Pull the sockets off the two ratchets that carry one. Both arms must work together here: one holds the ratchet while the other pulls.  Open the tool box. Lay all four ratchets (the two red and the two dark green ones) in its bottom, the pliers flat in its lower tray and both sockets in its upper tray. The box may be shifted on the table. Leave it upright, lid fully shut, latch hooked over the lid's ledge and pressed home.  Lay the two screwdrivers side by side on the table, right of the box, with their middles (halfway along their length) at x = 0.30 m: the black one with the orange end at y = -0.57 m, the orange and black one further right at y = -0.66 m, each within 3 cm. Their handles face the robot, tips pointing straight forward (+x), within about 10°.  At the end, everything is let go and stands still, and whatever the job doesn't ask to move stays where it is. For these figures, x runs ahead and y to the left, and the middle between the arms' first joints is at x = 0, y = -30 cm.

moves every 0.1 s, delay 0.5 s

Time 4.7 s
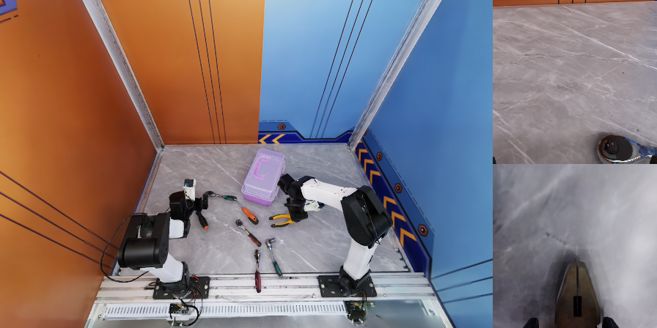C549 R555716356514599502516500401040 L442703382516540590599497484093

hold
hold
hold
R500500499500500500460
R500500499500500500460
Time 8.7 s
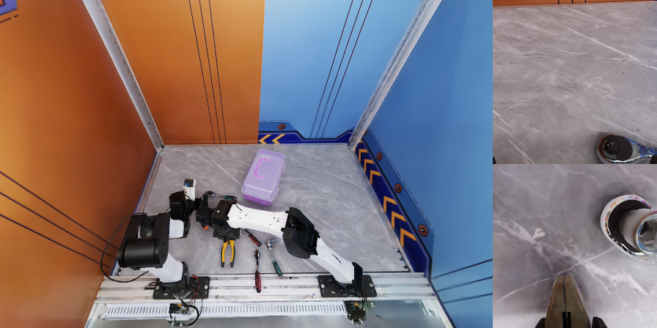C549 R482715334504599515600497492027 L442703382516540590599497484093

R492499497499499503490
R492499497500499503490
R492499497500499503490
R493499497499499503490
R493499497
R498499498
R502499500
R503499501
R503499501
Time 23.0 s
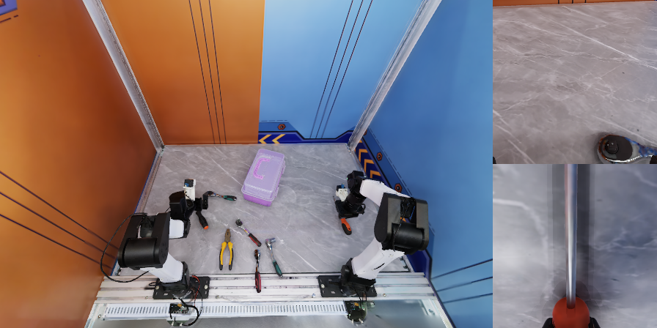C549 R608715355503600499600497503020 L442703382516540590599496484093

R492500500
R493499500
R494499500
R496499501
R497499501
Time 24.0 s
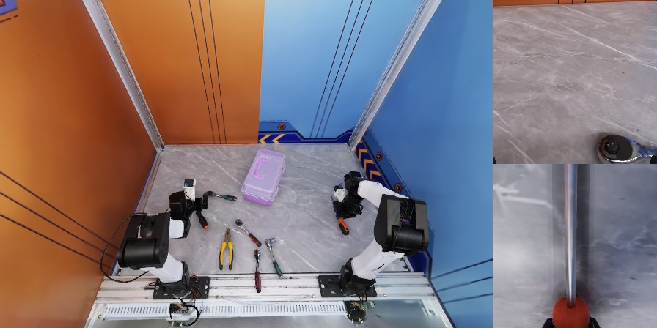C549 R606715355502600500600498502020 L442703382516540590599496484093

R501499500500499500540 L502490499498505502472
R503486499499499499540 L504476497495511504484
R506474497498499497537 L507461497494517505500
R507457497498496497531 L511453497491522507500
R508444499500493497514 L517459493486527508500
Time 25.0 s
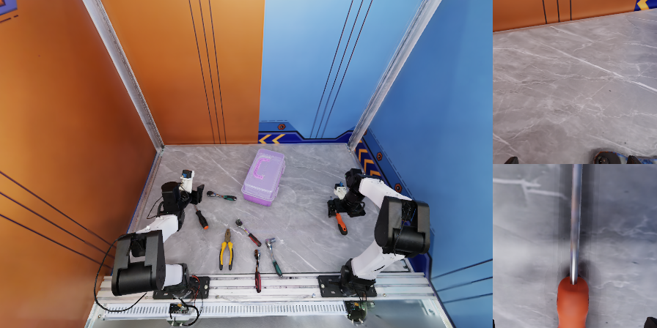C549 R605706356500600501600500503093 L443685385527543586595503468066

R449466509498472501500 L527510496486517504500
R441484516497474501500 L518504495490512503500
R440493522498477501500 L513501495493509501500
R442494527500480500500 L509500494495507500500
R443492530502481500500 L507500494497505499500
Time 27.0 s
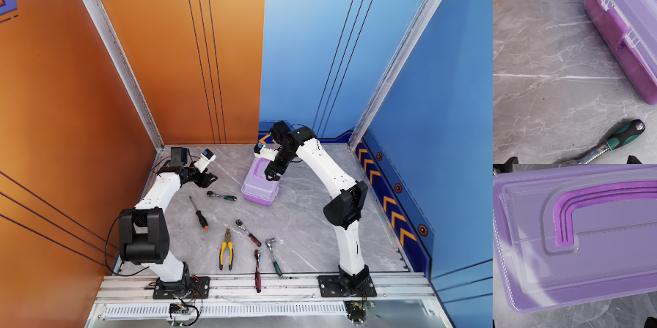C549 R524669389473594523544491590093 L460680390552568552571499430066

R497499511504498499500
R497500509503498499500
R497500509503498499500
R498501508503498499500
R499501507503499499500
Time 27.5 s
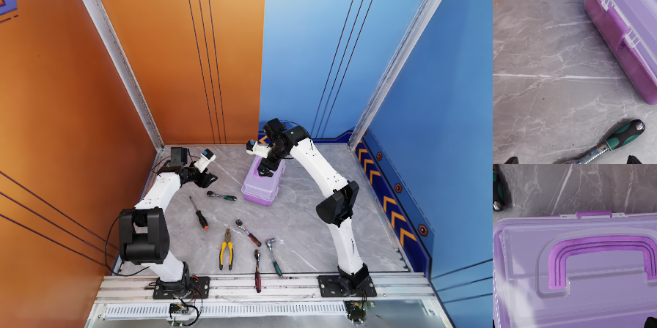C549 R518667393469591528539486591093 L460680390552568552571499430066

R499501508503499499500
R499501508503499499500
R500500508503499499500
R500500507503499499500
R501500505
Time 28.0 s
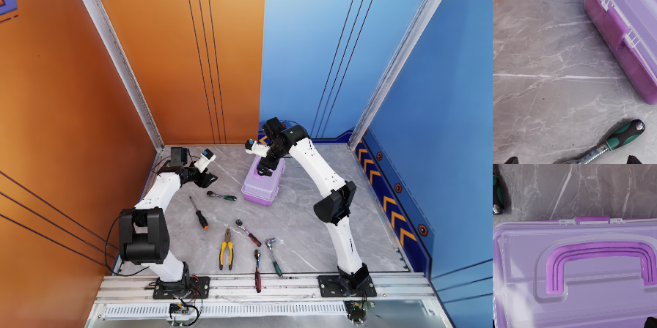C549 R517667393468591528538486591093 L460680390552568552571499430066

R502499505
R501499504
R501499503
R500499503
R500499502
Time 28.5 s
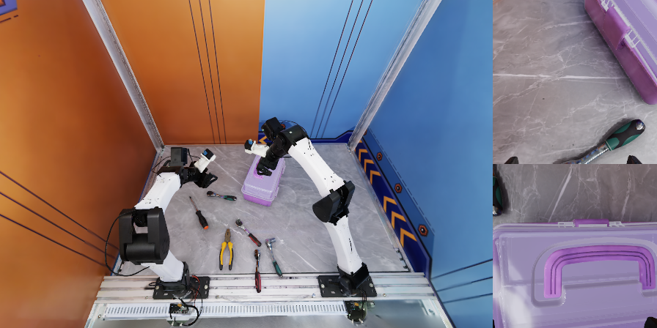C549 R517668394468591528536484592093 L460680390552568552571499430066

hold
hold
R499501500 L505501504500506499500
R498502499 L510503506501513499500
R498503498 L519505509501525498500
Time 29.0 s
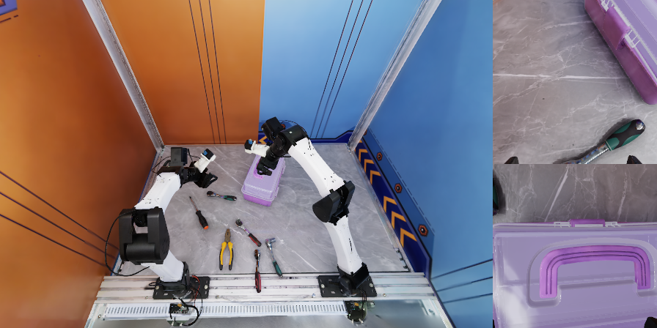C549 R517667395469590529536483592093 L460680390552568552571499430066

R498505496498500500500 L526508507500533498500
R497505493497500500500 L529509504500537497500
R496504492497500500500 L530509499500539496500
R494506491497499501500 L529508492499536496500
R493509490498499502500 L527507488498532496500
R493510489498500503500 L522506484496526496500
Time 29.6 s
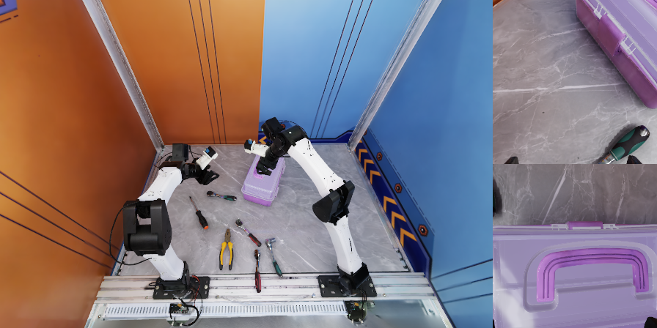C549 R517669396469590530536483591093 L464680396560567544559501419066

R492500488500500505500 L517505483495522496500
R486491487500499506500 L512505482494516496500
R482491484497498506500 L509504482494512496500
R484494483494498504500 L508504482493508497500
R489497485492499502500 L507502485494507497500
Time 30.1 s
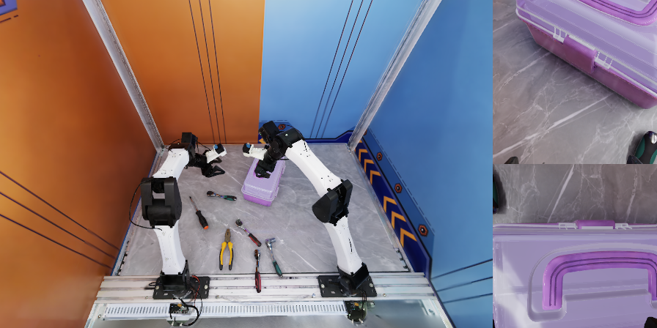C549 R516677394472593524535486593093 L472682402574565520522505403066

R494506488491500500500 L506502487494505497500
R499516487490500498500 L505503487493503497500
R501522485489500497500 L505504487493502497500
R500523487490501497500 L504504488493502496500
R500524487490501497500 L504504490494501497500
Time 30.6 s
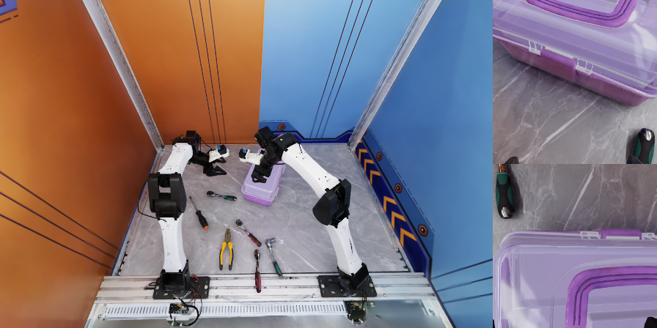C549 R510675391467591524532487594093 L475683402576564510509506401066

R500526487490501496500 L503504493495501498500
R500524486490501495500 L501503495497500499500
R500520486491501495500 L501503497
R501515486493502493500 L500502499
R501512486495503491500
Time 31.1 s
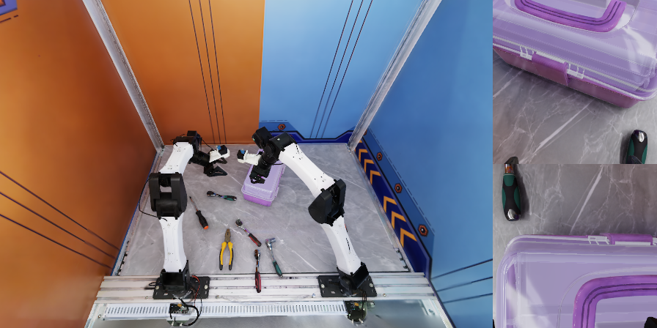C549 R510680391469593519532491594093 L476683400578563506506502400066

R502514486497504489500
R504515486498504488500
R506518488497504489500
R508518491495503491500
R509517492495503493500
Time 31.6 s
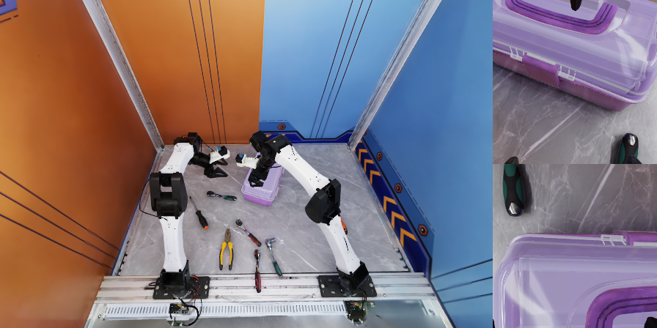C549 R508684389473595516532494595093 L476683398578562505506500400066

R508514493495503494500
R507510493495503496500
R507510493495502496500
R507510492495502497500
R506510492495502497500
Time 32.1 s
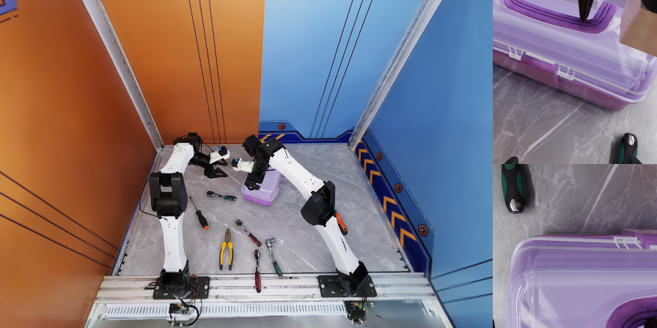C549 R507687387481597517532490594093 L476684398578562504506499400066

R506510492495502497500
R506510492495502497500
R508508491491501494495
R508507491491501494495
R507507491492501495492
R510509487492500495492
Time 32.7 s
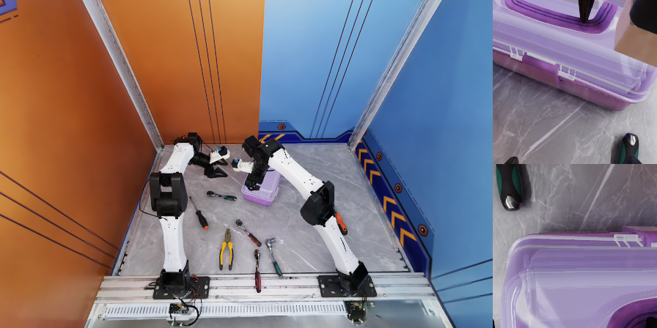C549 R507687387482597518533489594093 L476684399578562505506500400066

R509508488493500496492
R507508489494500497492
R506508491494500497492
R506509491494500497492
R506509492494500497492
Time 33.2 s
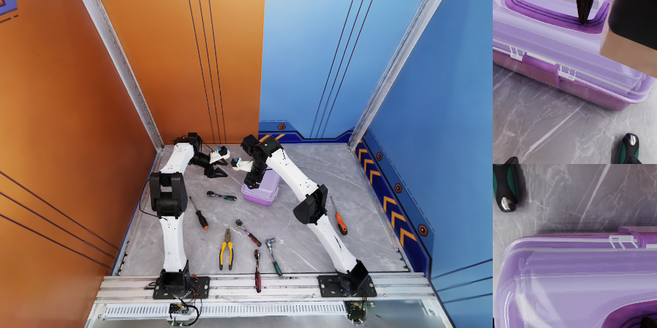C549 R507687388484597516534490593083 L476684399578562505506500400066

R506509492494500497495
R507509490496499498495
R507508488497499499506
R508507485498497500500
R507508483497497499500
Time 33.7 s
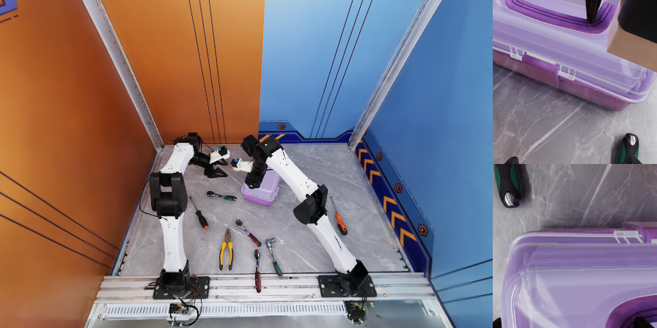C549 R508687387485598516534490593078 L476684399578562505506500400066

R507509478495495498506
R508508471493493496500
R510508466493493496500
R510508465493493496506
R510508463493492496500
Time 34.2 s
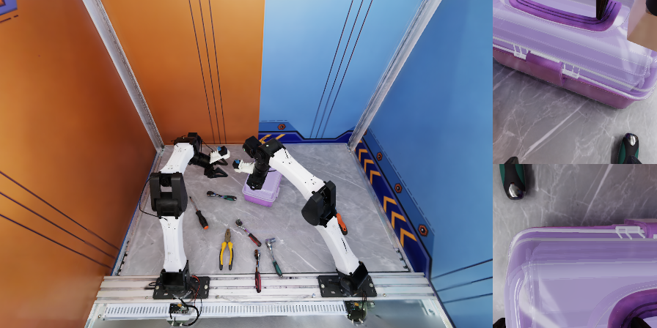C549 R509687385484597517533489594075 L476684399578562505506500400066

R508507466494492497506
R505501469496492500500 L512510496500506500500
R505500466496492499506 L524520493500511500500
R503500470496492500500 L533528491500515500500
R501500474496493500506 L535535491499517500500
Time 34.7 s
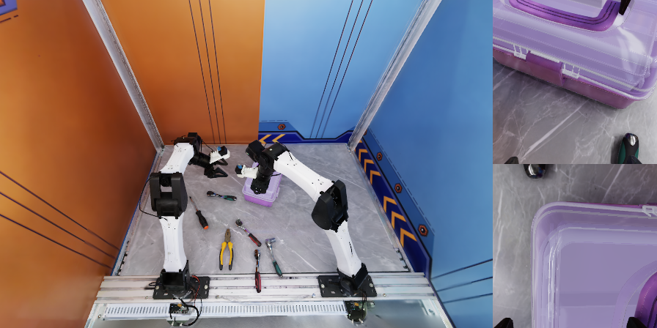C549 R513689378486598514528491596069 L476684399578562505506500400066

R499500480496494500500 L525529495500514500500
R498500483496495500506 L516519498502510499500
R497505485496497500500 L507507500503506499500
R496510486495500500506 L503502502502504499500
R496513486495499500500 L500502503
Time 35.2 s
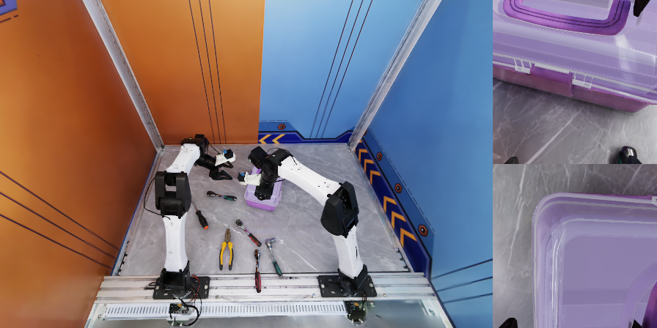C549 R516689372486598513523490597065 L485690396578562495494499400066

R496515485495499500506 L499502503
R496515485494499500500 L499503502
R496515485494499500506 L499503502
R496515484493498499500 L500503501
R496515483493498499506
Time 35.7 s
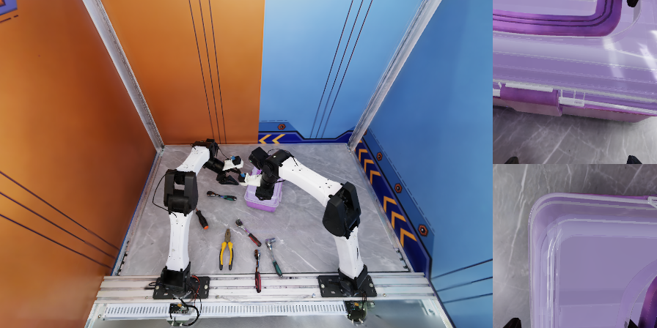C549 R516689372486598515523489597060 L490694394577562489486500401066

R496515483492498499500
R496515483492498499506
R496515482492498499500
R496515482492498500506
R496515482492498500500
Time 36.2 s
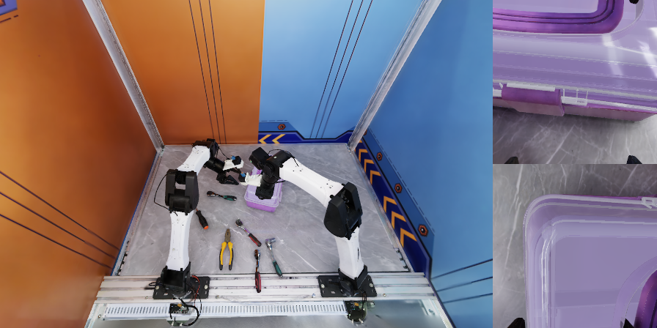C549 R516689372486598517524487596056 L490695395577562488484500401066

R496515481492497500506
R496515481491497499500
R501512486493499498514
R506509491494500496511
R506500493494500496506
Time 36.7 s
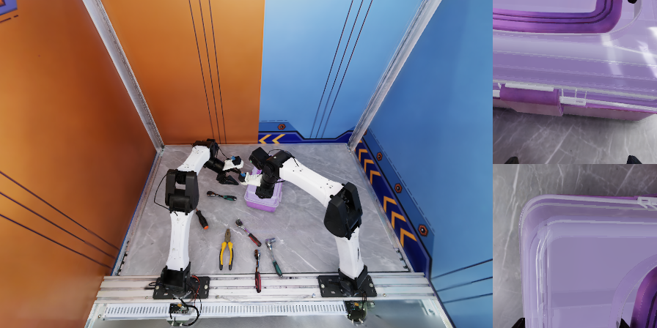C549 R516689373486597517524486596052 L490695395577562487484500401066

R505491495496500497500
R503488498494500499500
R501486500494500501500
R498485504494500503500
R496485506495500505500
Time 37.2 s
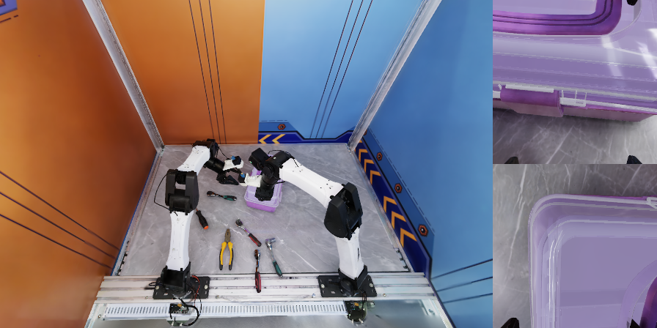C549 R516689371486598515523488597063 L490695395577562487484500401066

R495485508496500505500
R494485509497500506500
R493486509500499506500
R493486508501498505500
R493486508503498505500
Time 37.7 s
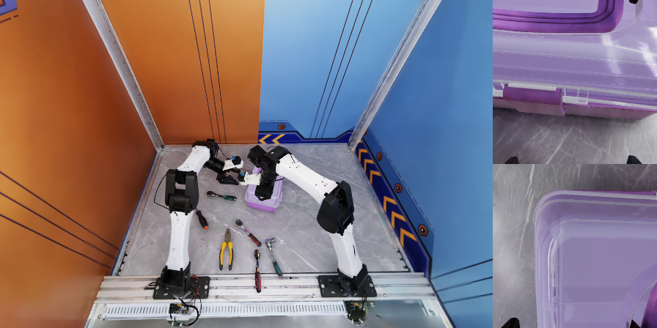C549 R517688371489599505524498597063 L490695395578562487484500401066

R493487509503498505500
R493487509504498506500
R493487509504498506500
R493487509505498506500
R493487509505498505500
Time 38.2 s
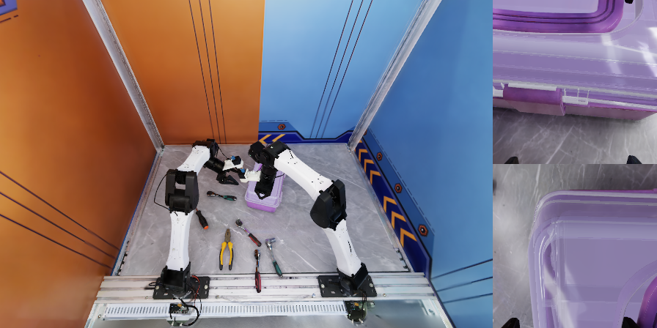C549 R516687372488599497526506596063 L490695395578562487484500401066

R493487510506498505500
R493488509505498505500
R495492507504499504500
R496494505503499503500
R497496503503500502500
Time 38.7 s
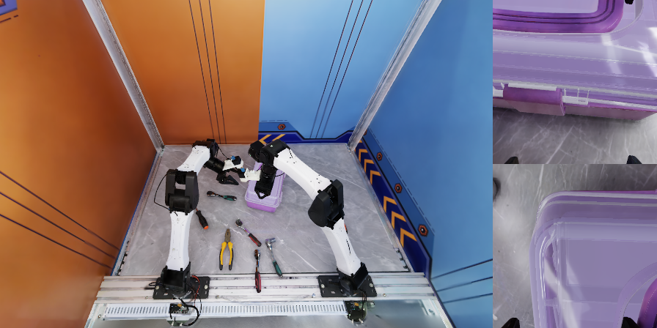C549 R516687372488599496526508596063 L490695395578562487484500401066

R498496502
R499496501
R500497499
R501497498
R501497498
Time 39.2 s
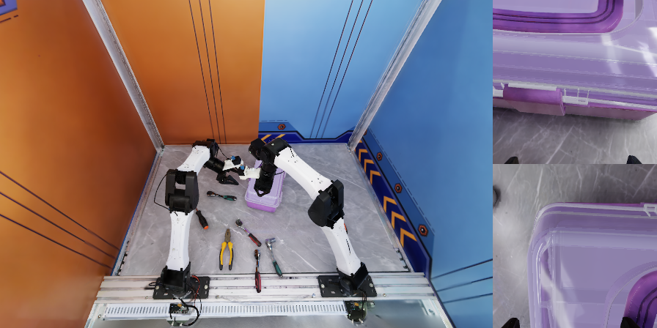C549 R515685374484599498524506597063 L490695395578562487484500401066

R502496498
R501496498
R501496498
R501497499
hold
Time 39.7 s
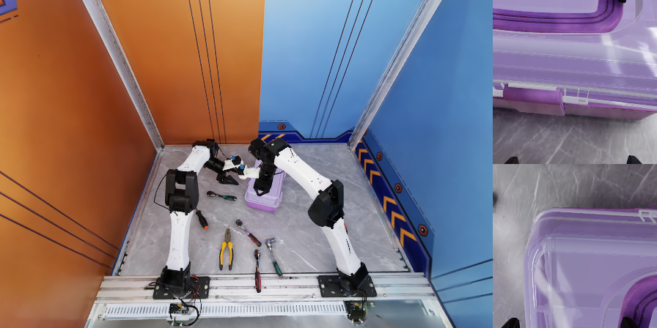C549 R514686374484599499524505597063 L490695395578562487484500401066

hold
hold
hold
R500501500499500499531 L499500503
R500501500499500499531 L497500506
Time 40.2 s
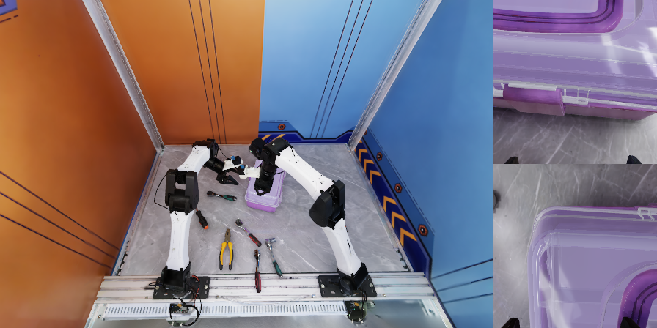C549 R515684374483599500524504597063 L490695395578562487484500401066

R499502505500500499517 L496499511
R497505509501500499500 L494499511499501500500
R497511509 L493499511502502499500
R498521508499499497500 L493499510504503498500
R499526506498499497500 L494499507503503498500
R499529504497499497500 L495498508502503498500
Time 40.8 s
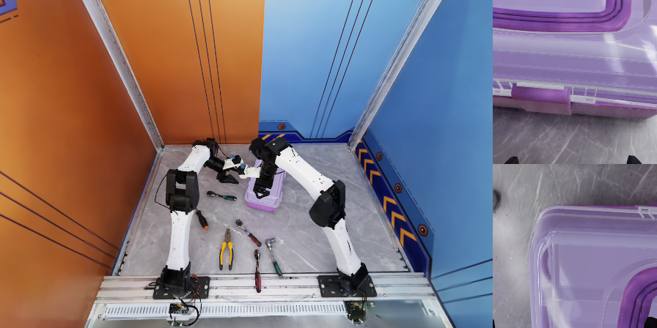C549 R515683374483599500524504597093 L490695398578562489485502401066

R499530504498499497500 L497498504501503499500
R498526505 L499499499
R499519504 L499499494497502500500
R500513502 L500499495498502500500
R501512501 L500499496
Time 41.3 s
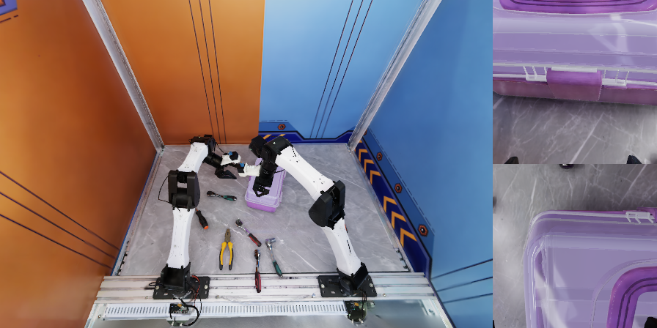C549 R514684375483599502524503597093 L487694405578561492484508402066

R502512500498500498500 L499500496
R502512501498500498500 L499501496
R502512500498500498500 L499501497
R502512500498500498500 L499501497
R502512500498500498500 L500500497
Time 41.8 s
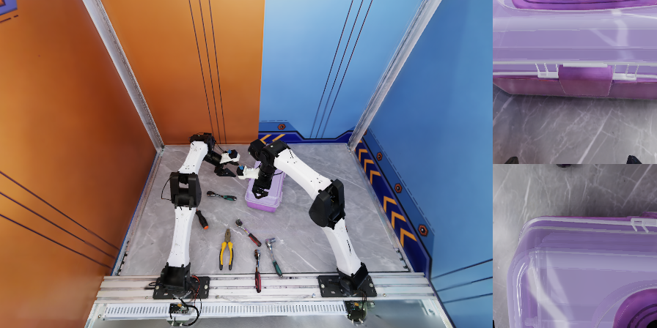C549 R514688376483598502524502597093 L487694406579561491482509402066

R502512500498500498500 L500500496
R502512500498500498500 L500500496
R502512500497500498500 L500501496
R502512500497500498500 L500501497
R502512500497500498500 L500501498
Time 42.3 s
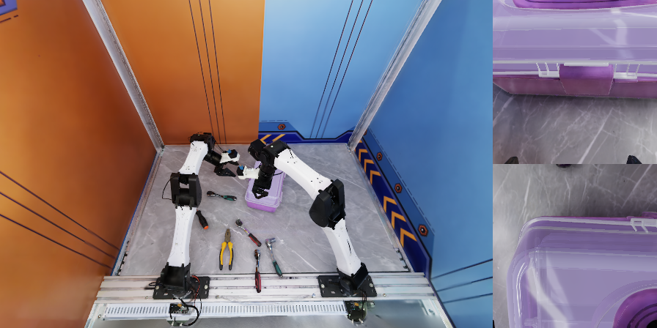C549 R514688376483598503524502597093 L486694406578561491482508402066

R502512500497500498500 L500501498
R502512500497500498500
R502512500497500498500
R502512500497500498500
R502512500497500498500
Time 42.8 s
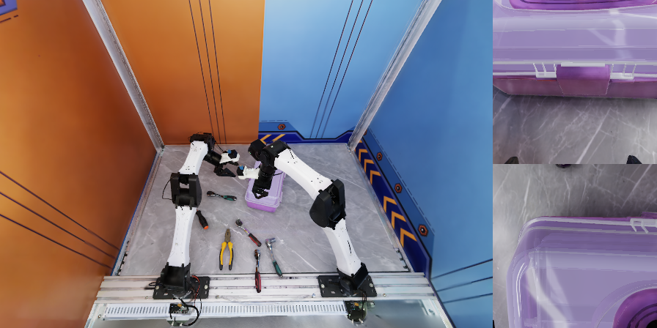C549 R514688376483598503524501597093 L486694406578561490481508402066

R502512500497500498500
R502512500497500498500
R501511500497500498500
R501511500497500498500
R501511501498500498500
R501511501
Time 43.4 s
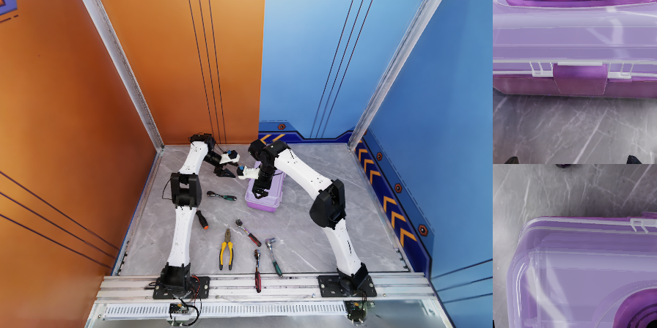C549 R514688376483598503524501597093 L486694405578561489481507402066

R501511501
R501512500497500498500
R502511500497500498500
R502511500497500498500
R501512501498500498500
R500508501498500498495
R500505501499500499495
R499505500499500499492
R499505499498500499492
R499505499498500499492
R498505498497500500492
R499504493497499500492
R500503489497498500495
R502503482497497500495
R505502476497497500506
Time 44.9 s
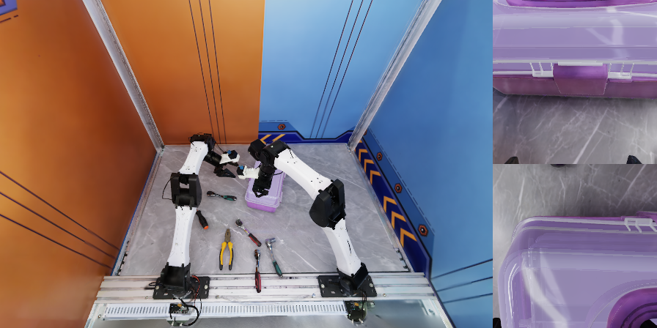C549 R514688377484599505524499597081 L486694405578561489481507402066

R506502472496496499500
R506501470495496498500
R504501474495496498500 L500499499
R504501476495497498500 L501499497499500500500
R503501480495498499500 L502498493499499500500
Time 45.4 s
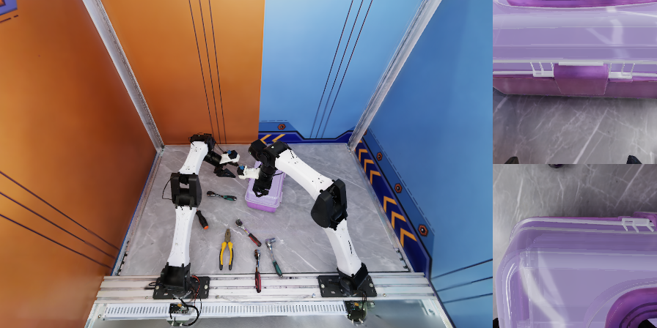C549 R514688376482598506524498597080 L486694405578561489481507402066

R502501482495498499500 L503494490500499501500
R501506485495499499500 L505491485500498501500
R501510487495499499500 L507489486502498501500
R501513487495499499500 L507491488501498501500
R501516487494499498500 L508494491502498501500
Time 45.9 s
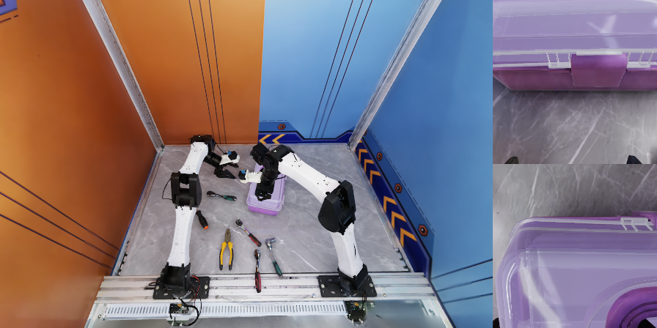C549 R516688372482598506522498598080 L486697404578561487481504402066

R501516487494499498500 L507497495
R501516487493499498500 L505498496501499502500
R501516487493499497500 L504496501
R501516487493499497500 L503496502
R501516487493499497500 L502496502
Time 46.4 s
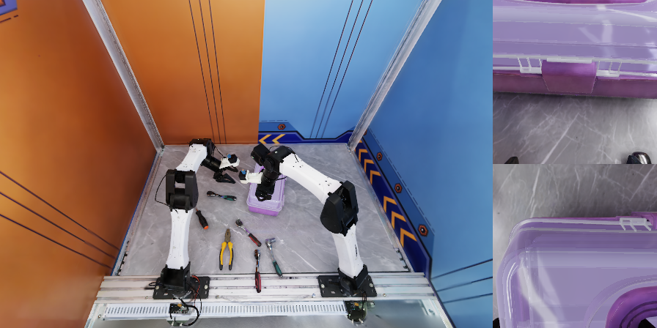C549 R516687372481598507522497598080 L487695396578561487484499401066

R501516487493499497500 L502496501
R501516487493499497500 L502496501
R501516487493499497500 L502496501
R501516487493499497500 L502496501
R501516487493499497500 L501498501
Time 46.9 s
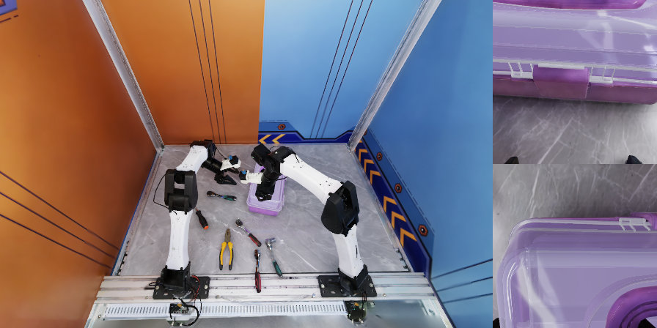C549 R516687372481598508522496598080 L488695395578561487485498401066

R501516487493499497500
R501516487493499497500 L498501501
R501516487493499497500 L498500501
R501516487493499497500
R501516487493499497500
R501516487493499497500
